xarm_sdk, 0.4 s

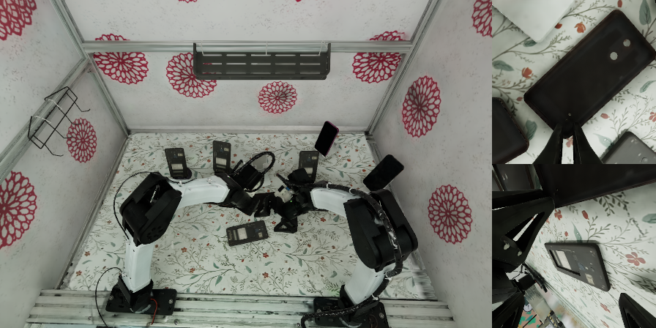R 254 -66 61, -10 71 -70, -16 -71 -69, 92. L 333 2 27, 30 -22 -93, -56 -83 1, 10. Camera -148 -35 867, 63 5 -78, 6 -100 -2
right.set_servo_cartesian([254.5, -66.3, 60.9, -135.3, 10.7, -2.4])
right.set_gripper_position(837)
left.set_servo_cartesian([332.6, 1.9, 27.4, 179.1, -21.9, -33.5])
left.set_gripper_position(94)

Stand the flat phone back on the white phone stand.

right.set_servo_cartesian([254.8, -66.2, 60.7, -135.3, 10.7, -2.3])
right.set_gripper_position(848)
left.set_servo_cartesian([333.7, -0.7, 34.6, 178.6, -22.3, -33.4])
left.set_gripper_position(91)
